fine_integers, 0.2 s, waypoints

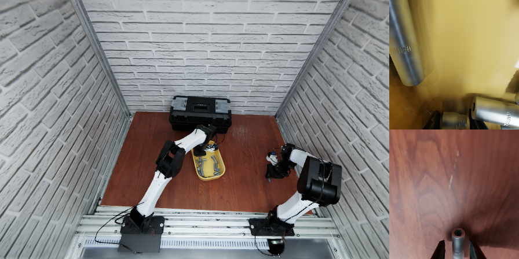R 252 -372 18, -1 18 -98, 0 -98 -18, 24. L 398 51 23, 12 20 -97, -98 -14 -15, 32. Camera -113 66 891, 63 0 -78, 1 -100 1
25210,-37241,1849,-29633,34,176,2424,39819,5146,2324,-22041,18917,577,3196

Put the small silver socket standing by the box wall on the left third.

25211,-37239,1848,-29632,34,197,2448,39660,5238,1820,-21977,18889,770,3210
